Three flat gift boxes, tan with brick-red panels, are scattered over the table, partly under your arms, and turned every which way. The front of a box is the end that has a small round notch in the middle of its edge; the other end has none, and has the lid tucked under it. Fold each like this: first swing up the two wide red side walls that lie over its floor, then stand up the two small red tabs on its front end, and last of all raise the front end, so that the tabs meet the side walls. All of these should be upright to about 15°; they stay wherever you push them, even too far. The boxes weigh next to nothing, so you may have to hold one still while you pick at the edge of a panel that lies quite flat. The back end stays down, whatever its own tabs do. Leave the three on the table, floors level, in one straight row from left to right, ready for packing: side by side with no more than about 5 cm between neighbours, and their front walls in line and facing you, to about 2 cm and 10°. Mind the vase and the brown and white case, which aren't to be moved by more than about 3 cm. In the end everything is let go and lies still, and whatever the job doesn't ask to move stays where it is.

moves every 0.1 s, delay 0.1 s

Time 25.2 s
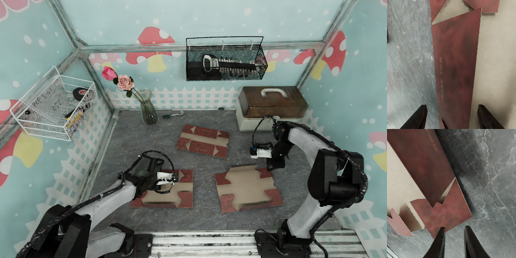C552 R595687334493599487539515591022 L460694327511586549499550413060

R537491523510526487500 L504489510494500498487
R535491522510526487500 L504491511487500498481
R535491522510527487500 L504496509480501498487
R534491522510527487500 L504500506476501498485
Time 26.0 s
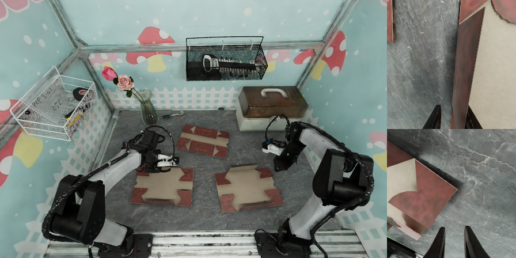C552 R603687332491599487579515560022 L460687338511596524501525403024

R525492521509527487500 L502508490471501498495
R523493521509528487500 L502508486477501498493
R522494520509528487500 L503508484484501498495
R520495521509528487500 L503507483490501498500
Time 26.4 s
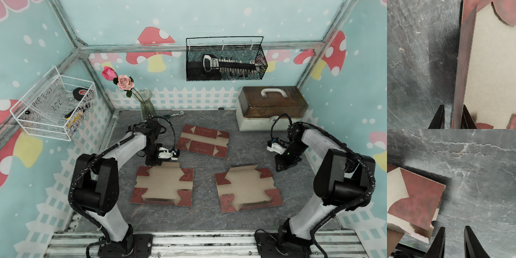C552 R605688331491599486593513533022 L460688339512599503501503400015

R519495522510528487500 L503506488493501498500
R518495524511524487500 L503506492495501498485
R518495526511520487500 L503506494495501498485
R519495529513513487500 L503506495496500499500
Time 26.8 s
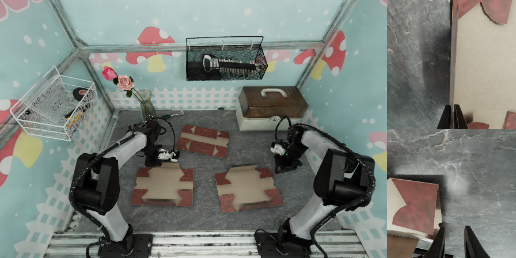C552 R604689329490598484599512511022 L461688338512599500500500400002

R520496531514507487500 L501506495496500500500
R520495530514503488500 L501505496497500500500
R521494531514501488500 L501505496497500500500
R521492531514500488500 L501505496
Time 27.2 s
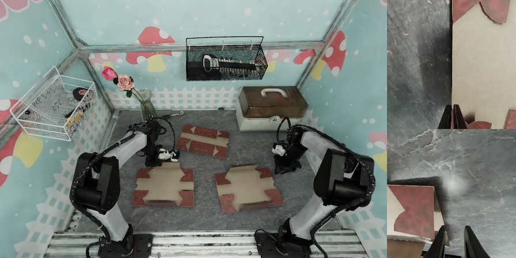C552 R604690328489598484599511502022 L461688338513599499500499400002

R521492531514500488500 L501505496
R521492531514499488500 L501505496
R521492531514499488500 L501505496
R520492529513499488500 L501505496
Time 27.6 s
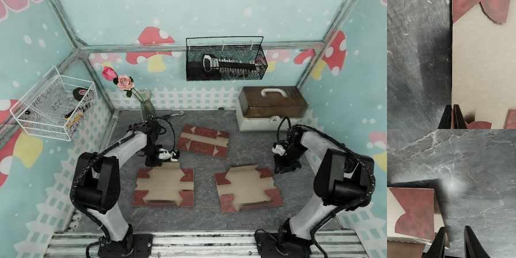C552 R604690330490598486599511502022 L461688338513599499500499400002

R518479525511499489500 L501505496
R515470521509499491500 L501505496
R510466514507500494500 L501505496
R506470504503500496500 L501505496
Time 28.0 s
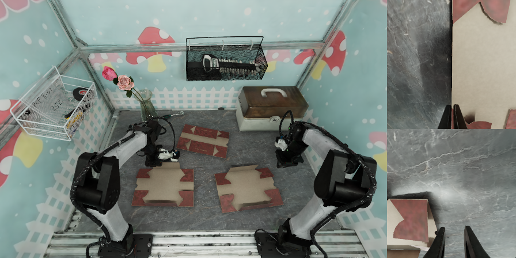C552 R608685336497600495600504503022 L461688338513599499500499400002

R503482497 L501505496
R502486496 L501505496
R502487497 L501505496
R502485499 L500505496
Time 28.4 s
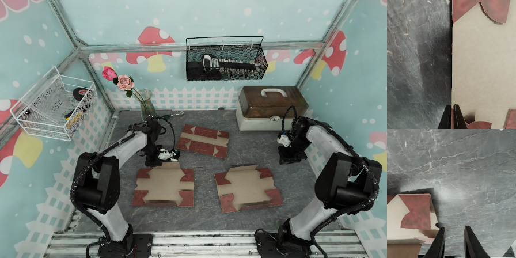C552 R608680336498600495600503503022 L461688338513599499500499400002

R503484501 L500505496
R503485500 L500505496
R503485500 L501505496
R502486500 L501505496
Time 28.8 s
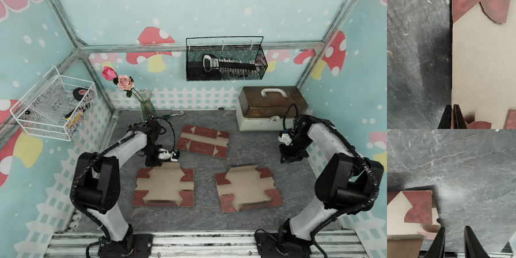C552 R608677336498600495600503503022 L461688338513599499500499400002

R502488500 L501505496
R503491500 L501505496
R503494500 L501505496
R503494501 L501505496
